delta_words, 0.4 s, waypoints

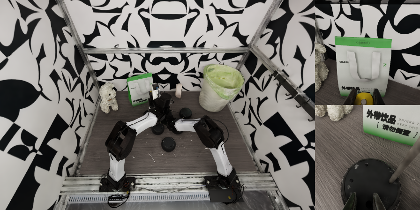R -27 842 567, -65 50 57, 66 0 75, 22. L -26 632 613, -41 11 90, 91 0 42, 23. Camera 898, 2 78 63, 100 -2 0

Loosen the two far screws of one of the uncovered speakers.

R right 4 down 14 near 4 tipnear 2 tipright 1 close 1 L up 34 away 6 tipaway 3 ccw 2 tipright 3 close 23
